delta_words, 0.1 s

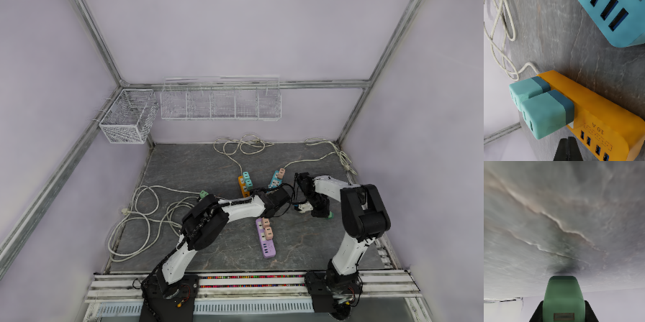R 379 846 383, 56 82 -10, 25 -5 97, 26. L 55 811 470, -24 60 76, 16 80 -58, 0. Camera 884, 0 77 63, 100 0 0

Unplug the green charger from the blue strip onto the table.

R left 2 down 2 near 3 tipnear 1 tipleft 1 close 26
